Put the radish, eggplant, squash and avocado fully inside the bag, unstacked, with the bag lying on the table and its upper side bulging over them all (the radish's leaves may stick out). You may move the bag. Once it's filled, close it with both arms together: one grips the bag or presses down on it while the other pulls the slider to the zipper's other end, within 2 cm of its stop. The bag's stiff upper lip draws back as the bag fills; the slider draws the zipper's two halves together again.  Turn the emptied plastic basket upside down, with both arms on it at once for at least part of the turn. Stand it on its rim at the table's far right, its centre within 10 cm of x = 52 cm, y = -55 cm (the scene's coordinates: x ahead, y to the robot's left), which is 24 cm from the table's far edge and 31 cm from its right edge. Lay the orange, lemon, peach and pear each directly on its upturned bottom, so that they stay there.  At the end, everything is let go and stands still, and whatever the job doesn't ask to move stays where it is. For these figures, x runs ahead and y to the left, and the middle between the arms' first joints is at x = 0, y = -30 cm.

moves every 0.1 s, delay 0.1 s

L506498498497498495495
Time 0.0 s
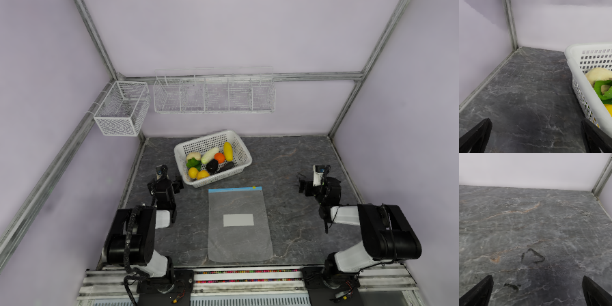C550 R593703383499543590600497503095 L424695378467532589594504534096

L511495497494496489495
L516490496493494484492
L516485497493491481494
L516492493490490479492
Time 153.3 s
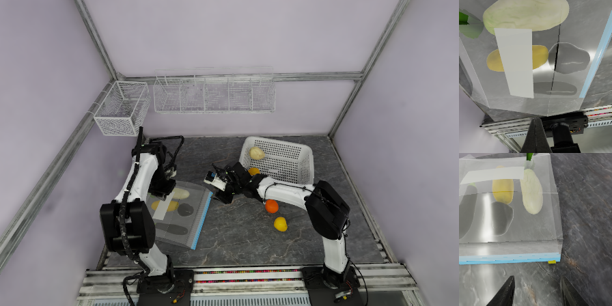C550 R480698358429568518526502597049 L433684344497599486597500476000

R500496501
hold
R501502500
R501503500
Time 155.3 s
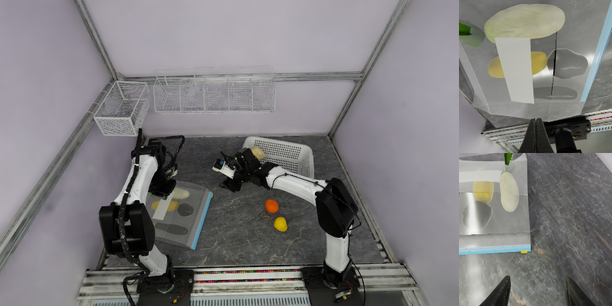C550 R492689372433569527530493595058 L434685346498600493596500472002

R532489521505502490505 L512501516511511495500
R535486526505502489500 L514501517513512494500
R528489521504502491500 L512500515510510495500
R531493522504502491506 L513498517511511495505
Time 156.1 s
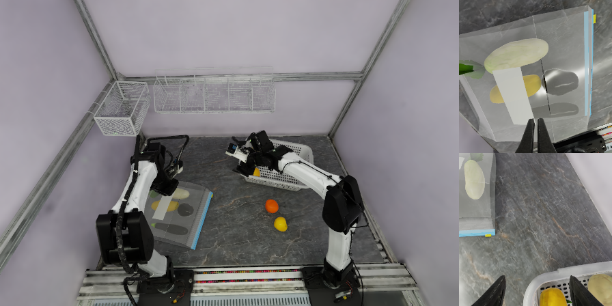C550 R506680386441572537533480592068 L438686351506599509590499457006

R532520523500501488505 L515497520514512495500
R535524528501501487500 L517498522515513494500
R529526522499501488500 L515497519512511495500
R529532522498501487506 L515496520513511495500
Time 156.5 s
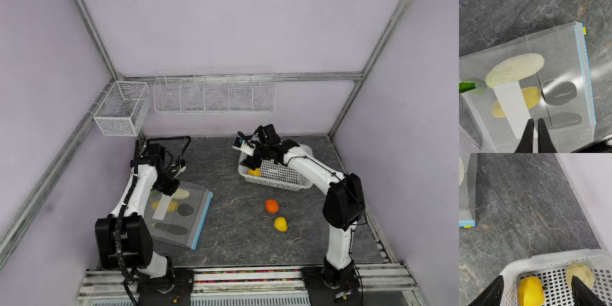C550 R516679395447573542534473590073 L441687355511598519586500449006

R529534523498500487506 L516496521514512494500
R533536528499501487500 L518496522516513493500
R528533520498501489500 L515495519513511494500
R530533521498501489505 L515494521515511494506
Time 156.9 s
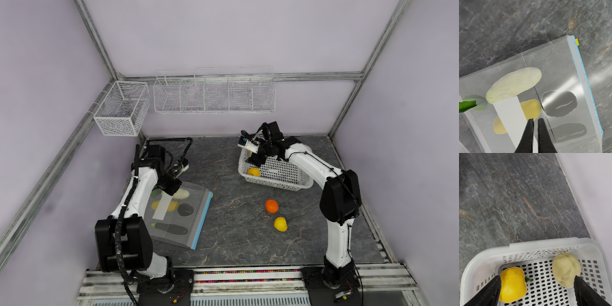C550 R522683402452576544533470589078 L443687358517595525582501443006

R529532523499500488505 L515493522516512494506
R533534528499500487500 L517494523517513494500
R527533520498501489500 L514492521514511495500
R530535520497501489505 L514491522515511495500
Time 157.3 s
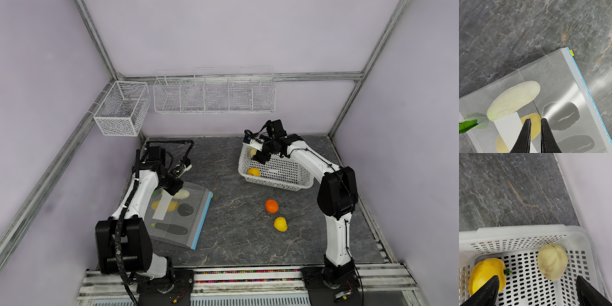C550 R529687409457577547532465588083 L446688361523592532576503436012

R531535521497501488505 L515491522517512494500
R534537526498501488500 L516493523518513494500
R529535518497501489500 L513492520515511495500
R521531508496500491500 L515489525519513494505
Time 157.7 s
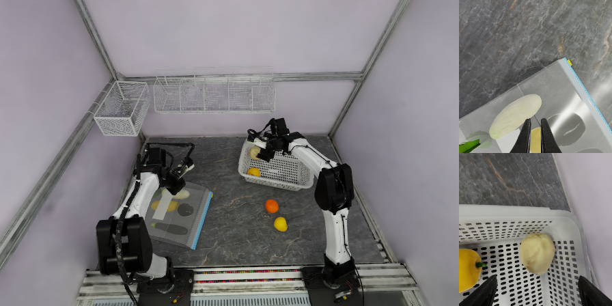C550 R538692418463579549532461586087 L449689365531587539570507429012

R511523501496499493500 L517489528522515493505
R506519499496499495500 L520491530525518493505
R505519499496499495500 L522490533527519493500
R505519498495500495500 L523488535528520494500
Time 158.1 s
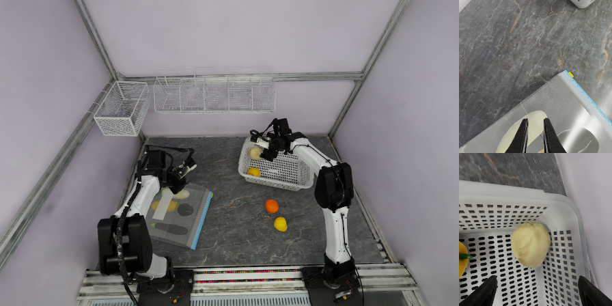C550 R540694419465579550530459586087 L453689370540578548561516423019

R505518498495500496500 L522489536528520494500
R504515497496500497500 L522489534528521495505
R502508498 L523489533529521495505
R501502499 L523488532530521496505
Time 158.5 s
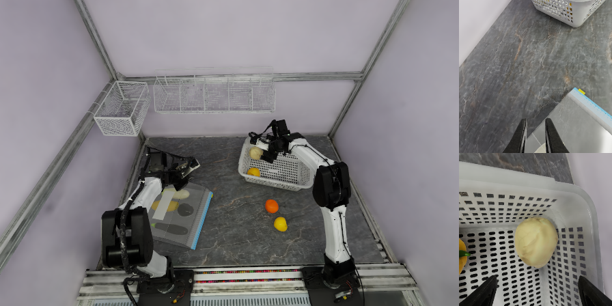C550 R541698418468583546529462588087 L457690377552565555549530418023

L523487531531521496500
L523486529531521497500
L523485528531521498500
L523485526531521498500
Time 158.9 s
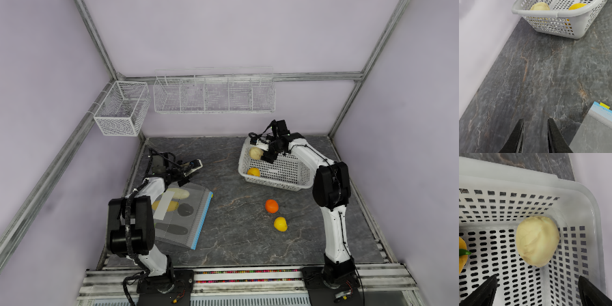C550 R541698418468583546528462588087 L460691384561553559539545419025

L523486525531520499500
L524485525532520499506
L525483525533520500506
L524480525534520500505
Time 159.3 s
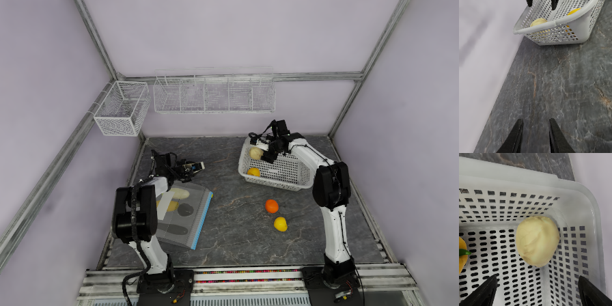C550 R541698418468583546528462588087 L464693391570540559527562426030

L524478525535520500500
L523477524535520500500
L524479522534520501500
L524481521533520501505
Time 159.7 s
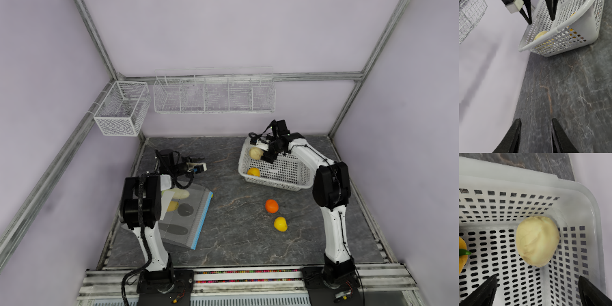C550 R541698418468583546528462588087 L468692398578527556516578440033

L524483519533520501505
L523486518532520501500
L523488516531520501500
L518489509524515501500
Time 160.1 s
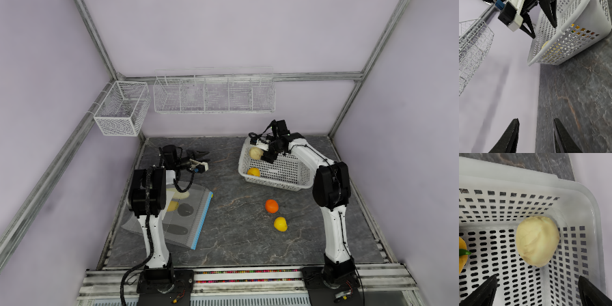C550 R541698418468583546528462588087 L473691406586514549507591460037

L517490506523514501500
L517491505521514501500
L517493508520513501500
L514497504515510500500
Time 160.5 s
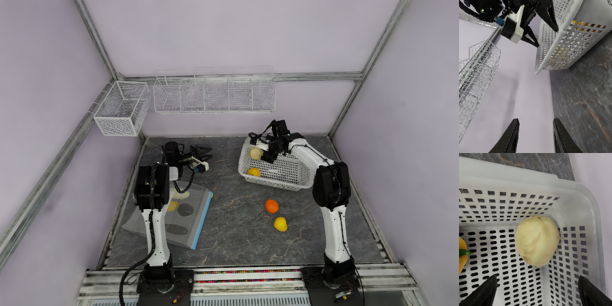C550 R541698418468583546528462588087 L476689410591507541503597478037

L513498502513509500506
L512498503513509500506
L512498505513509501500
L513499505513509501500
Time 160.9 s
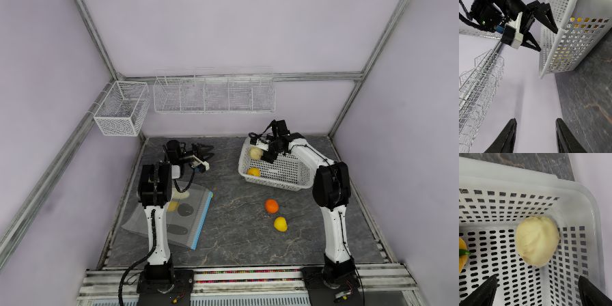C550 R541698418468583546528462588087 L478688412593503536501599488043

L513500504513509501500
L511501502510508500500
L509503500507506500500
L508502498504504500500
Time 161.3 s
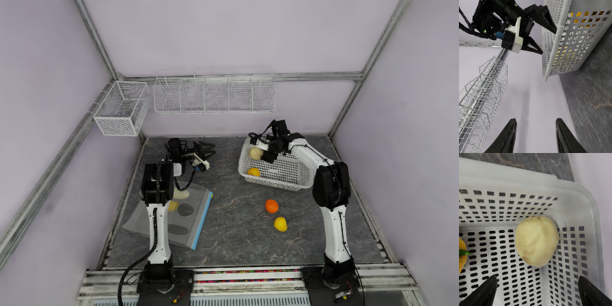C550 R541698419468583546528462588087 L479688414595501531500600497043

L507502499503503500500
L507501499503503500500
L507501499503503500500
L506502499502503500500
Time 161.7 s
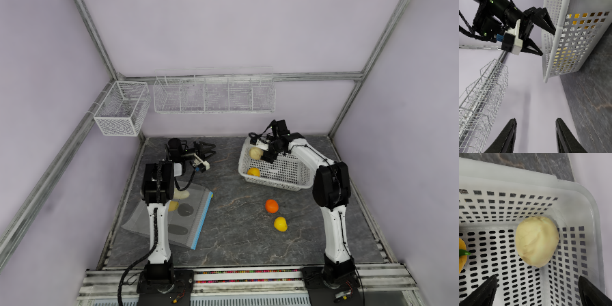C550 R541698419468583546528462588087 L480688414596500529500600499043

L504502500
L501502500
hold
hold
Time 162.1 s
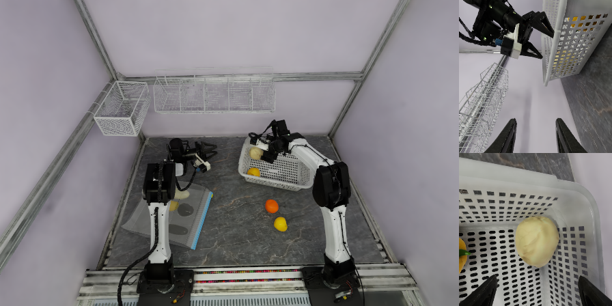C550 R541698419468583546528462588087 L481688414596500527500600500043

hold
R495502498505503499500
R491505497510505497500
R488511502514507496500
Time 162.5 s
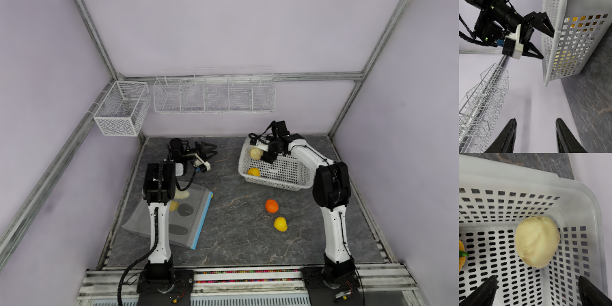C550 R541701418469583547529462588087 L481688414596500527500600500043

R483503513519508496500
R483496528519507499500
R488497536515506500500
R492504536510505501500
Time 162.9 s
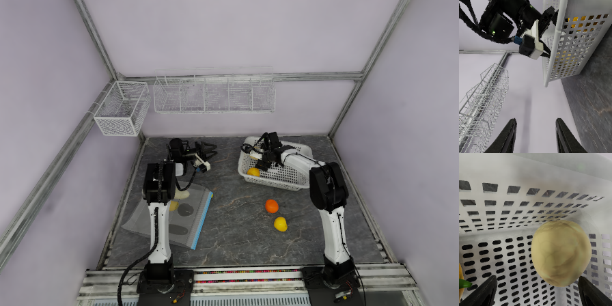C550 R536709418474579555530452583087 L481688414596500527500600500043

R494515532506504500500
R497512520503503499500
R499502513503502499500
R500503511502502499495
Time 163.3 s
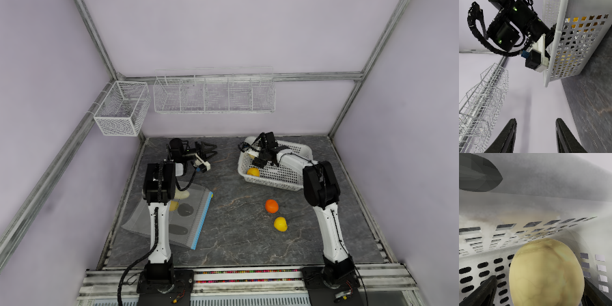C550 R534712425474576560532448579087 L481688414596500527500600500043

R499506512502502499495
R500506512502502499492
R501506508501502498492
R502506505500502498492
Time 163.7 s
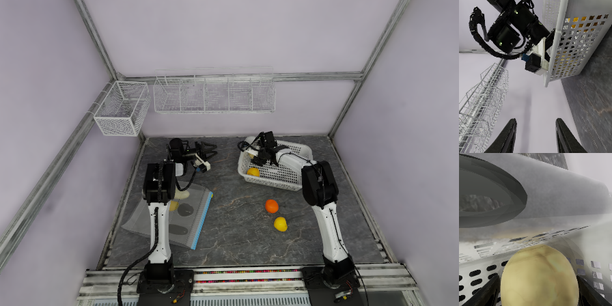C550 R533712427474575561533447579079 L481688414596500527500600500043

R503506504500502498492
R503507504500502498492
R503506504500502498492
R503506503499502498492
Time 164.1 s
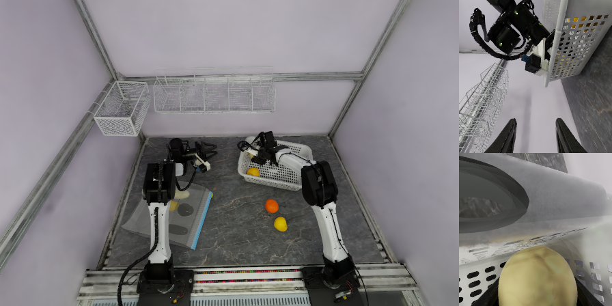C550 R533712428474574561533447578068 L481688414596500527500600500043

R502506501499501498492
R503506499499501498492
R503507498498501498492
R503507497498501498495
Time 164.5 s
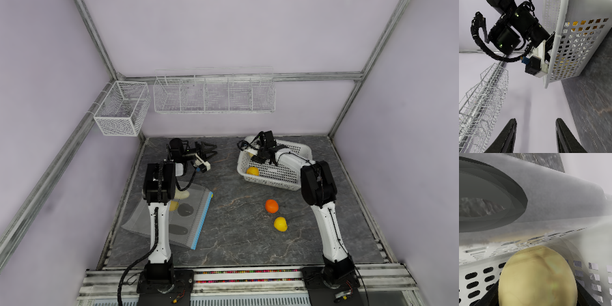C550 R533712429474574562533446578065 L481688414596500527500600500043

R503506498498501498506
R508493491
R514480485
R519468479
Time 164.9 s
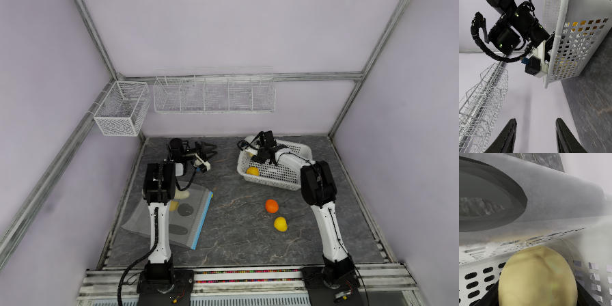C550 R533712429474574562534446577065 L481688414596500527500600500043

R521455474
R515456481
R508457492504498502500
R502461498506498504500
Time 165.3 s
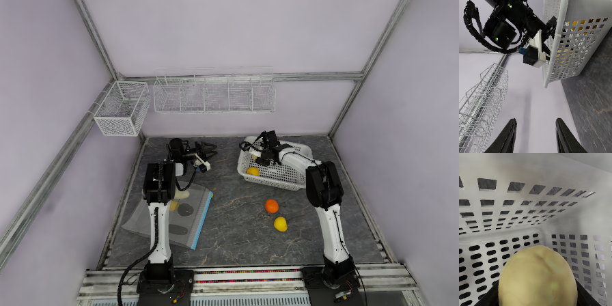C550 R538709422479579558532450580065 L481688414596500527500600500043

R499467499506497504500
R499467500506497504500
R498464502507497504500
R497464503507498505500
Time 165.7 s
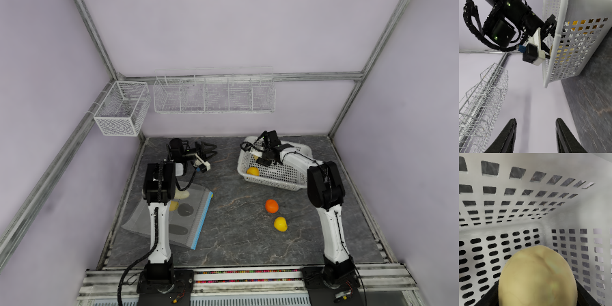C550 R539709421480580557532450581065 L481688414596500527500600500043

R496470503506498504500
R496481502504498503500
R496495501
R498503501
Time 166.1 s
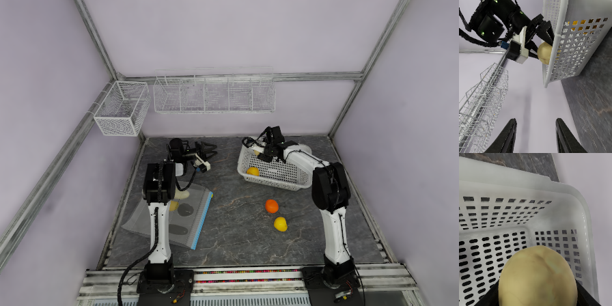C550 R539700422476575561532447578065 L481688414596500527500600500043

R499504501
R499504501
R500504501
R500504501
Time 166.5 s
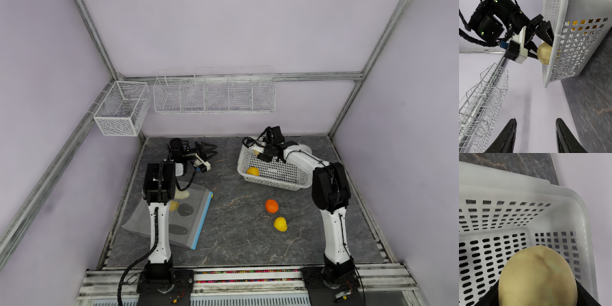C550 R538700422475575561532446578065 L481688414596500527500600500043

R500504500
R500504500
R500504500
R500504500
R500504500
R504482491
R507460483
R511441472
R514421465
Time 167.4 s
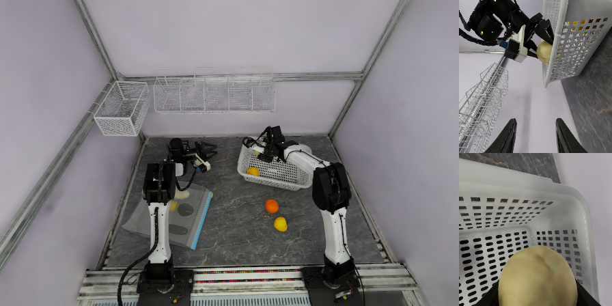C550 R539698420476576560532448579065 L481688414596500527500600500043

R511433473
R513452469
R514472466
R517481458496501499500
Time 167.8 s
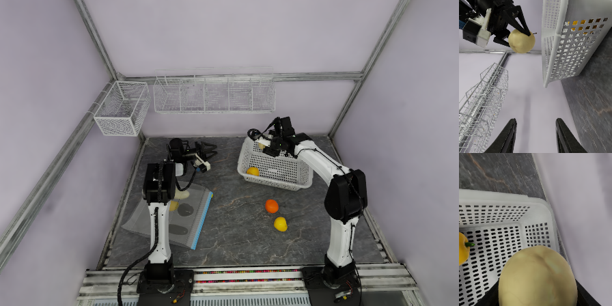C550 R542679413475573563533445577065 L481688414596500527500600500043

R514482466497501499500
R515481465
R516485463
R519491455
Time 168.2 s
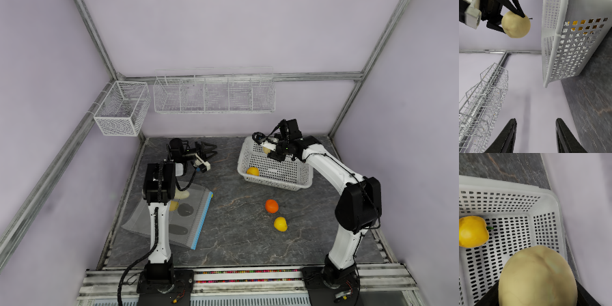C550 R547676401476576560532448579065 L481688414596500527500600500043

R514487468
R514486470503502501500
R515489467503502501500
R519495459
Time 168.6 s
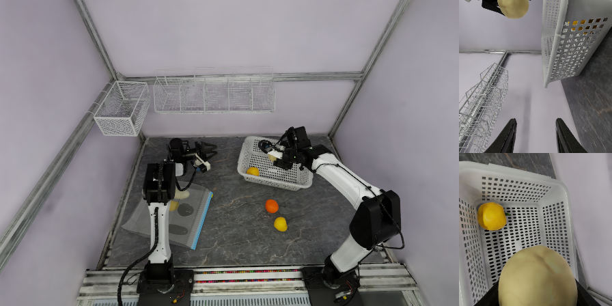C550 R552675389476576560532448579065 L481688414596500527500600500043

R514491470
R514490472503502501500
R516494469
R519500460
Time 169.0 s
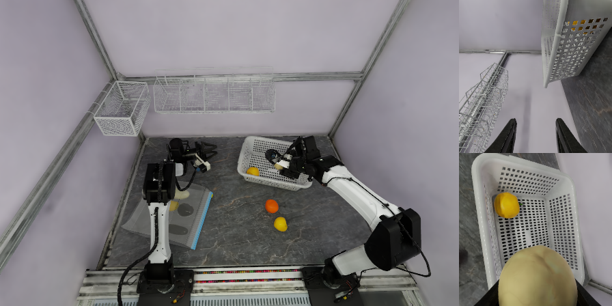C550 R555674380475575561532447578065 L481688414596500527500600500043

R515497469
R514502470
R515512469
R518521463498503499500
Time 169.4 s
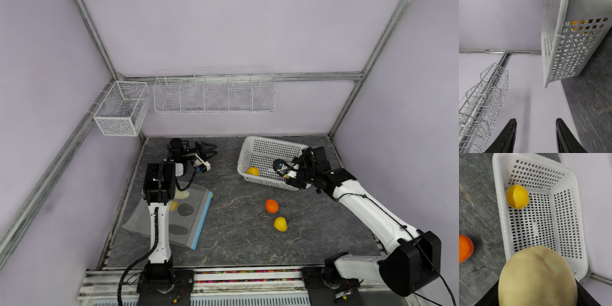C550 R560674369475574562533446578065 L481688414596500527500600500043

R514512474
R511515481
R510524484
R511536480
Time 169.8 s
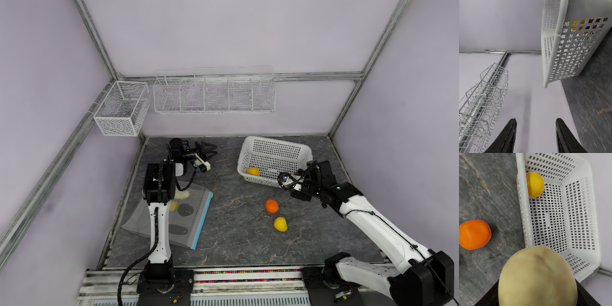C550 R564681360476575561533447578065 L481688414596500527500600500043

R509524487501503500500
R507520493504503501500
R506522496505503502500
R507532493504503501500
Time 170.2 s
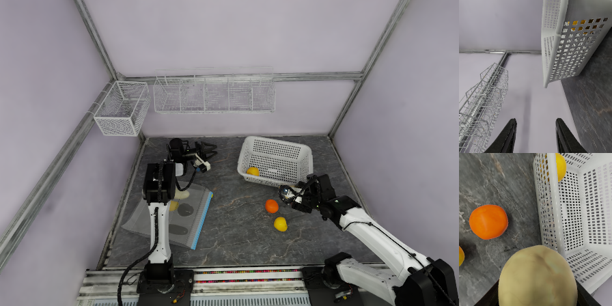C550 R566692353476577560532448579065 L481688414596500527500600500043

R506523495503503501500
R504518498504503501500
R504514501505503502500
R505518499504503502500
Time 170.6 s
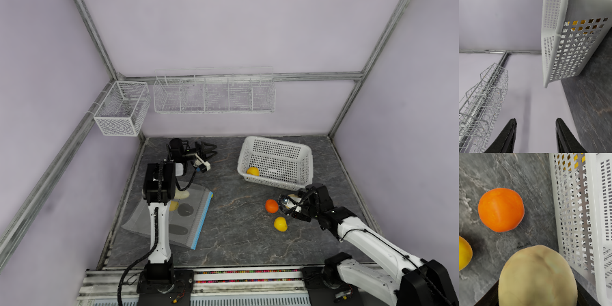C550 R568703349477577559532449580065 L481688414596500527500600500043

R505517498503503501500
R503512500504502501500
R502508501504502502500
R501504502503502501500
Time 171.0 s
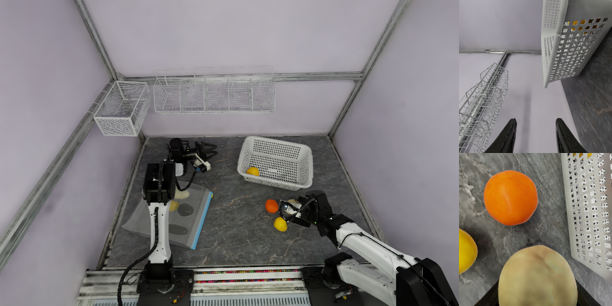C550 R569710347477577560533448579065 L481688414596500527500600500043

R501503503503502501500
R501504503502502501500
R502508501
R502510501
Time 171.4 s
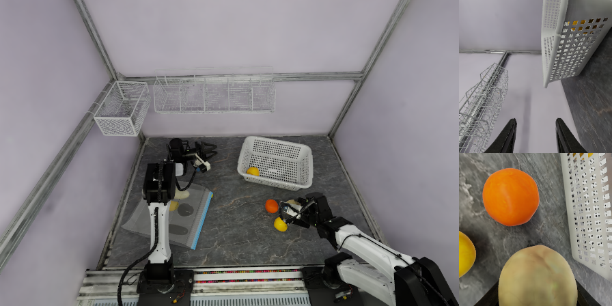C550 R569712348476575562533446578065 L481688414596500527500600500043

R502509501
R501505502
R501502502
R502502501
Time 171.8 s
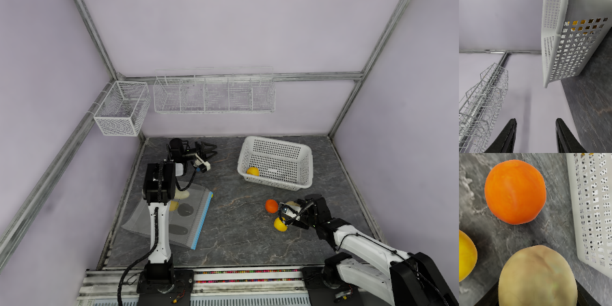C550 R569714347476575562533446578065 L481688414596500527500600500043

R502502500
R502503500
R502502500
R502502500
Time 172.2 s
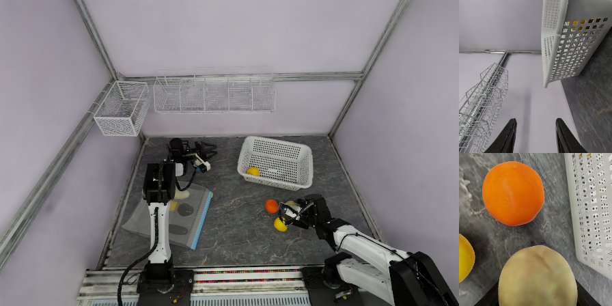C550 R569714348476574562534446577065 L481688414596500527500600500043

R502501499
R502501499
R502501499
R501501499
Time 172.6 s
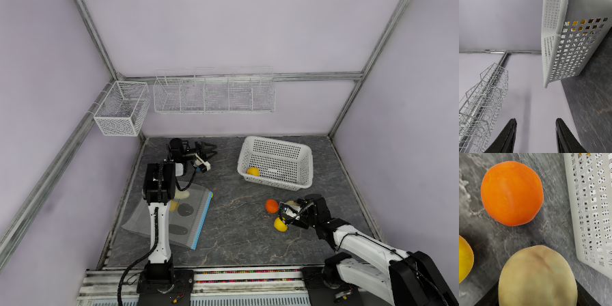C550 R569714348476574562535446577065 L481688414596500527500600500043

R501501499
hold
R501502499
R501501499
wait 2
R501501499500500500514
R501501499500500500514
R500501499500500500509
R498498501
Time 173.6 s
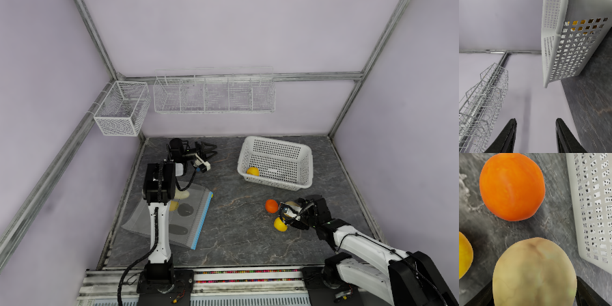C550 R570715347478575562535447577078 L481688414596500527500600500043

R497497502
R497497502
R500482496
R502467490
R500451492498503503500
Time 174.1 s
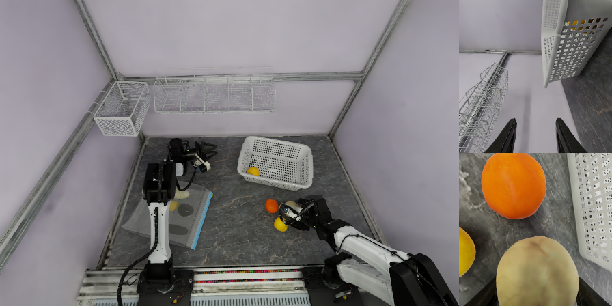C550 R571714346478575562535447577078 L481688414596500527500600500043

R496444497494506505500
R490458505486510508500
R486474509481512510500
R484486513478514511500
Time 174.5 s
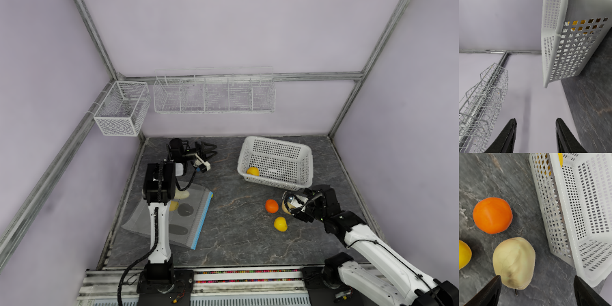C550 R568694350477575563545451575078 L481688414596500527500600500043

R481485516479515513500
R478478518482516515500
R476474520483516516500
R475479520483516516500
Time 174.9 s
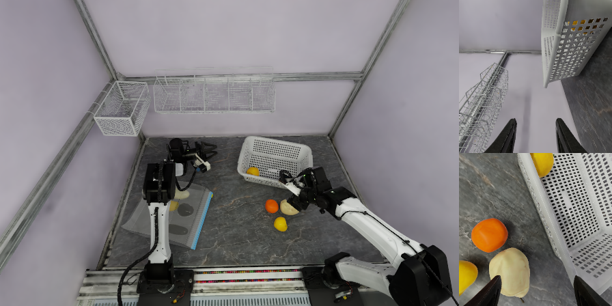C550 R564690357479583552560469574078 L481688414596500527500600500043

R475484519481516516500
R475489517481516515500
R475491517481516515500
R475495517481517514500
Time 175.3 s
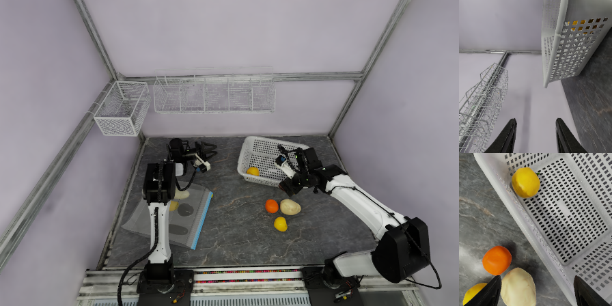C550 R557684366476587543575488565078 L481688414596500527500600500043

R475498518481517514500
R475502518480518513500
R475505518480518512500
R475509518480518511500
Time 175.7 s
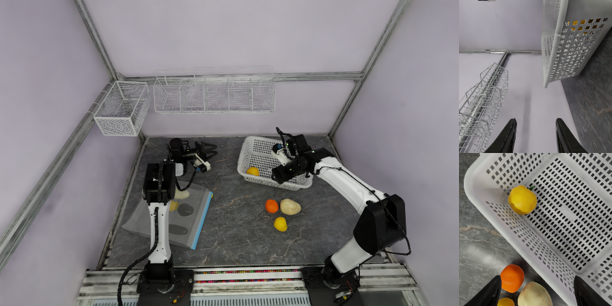C550 R550684375473590534586506551078 L481688414596500527500600500043

R474512517480518511500
R474515516480519510500
R474516516480519510500
R475516515481517509500
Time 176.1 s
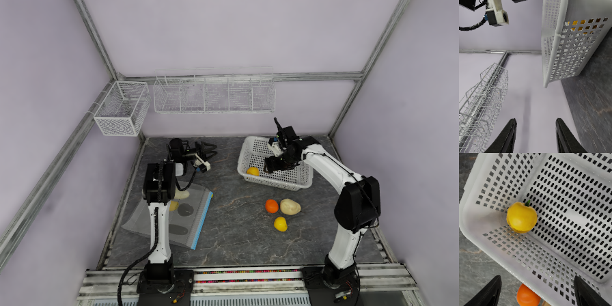C550 R543688385472593523594522527078 L481688414596500527500600500043

R477514512482515508500
R480512507484513507500
R486507499487508506500
R487506497489507505500
